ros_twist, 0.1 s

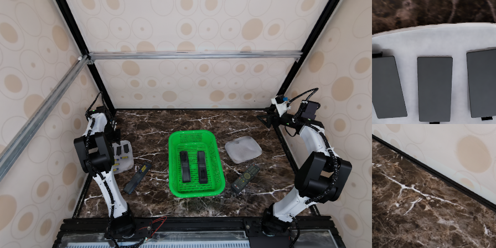R 455 -339 274, 71 62 -34, 66 -75 0, 75. L 406 451 81, 4 1 -100, 21 -98 0, 39. Camera -129 65 881, 65 -1 -76, -1 -100 1

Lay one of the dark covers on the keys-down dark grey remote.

right_twist: {linear: {x: 0.000, y: 0.000, z: 0.000}, angular: {x: 0.00, y: 0.00, z: 0.00}}
right_gripper: {position: 0.075}
left_twist: {linear: {x: -0.010, y: 0.001, z: -0.048}, angular: {x: 0.00, y: 0.00, z: 0.00}}
left_gripper: {position: 0.040}
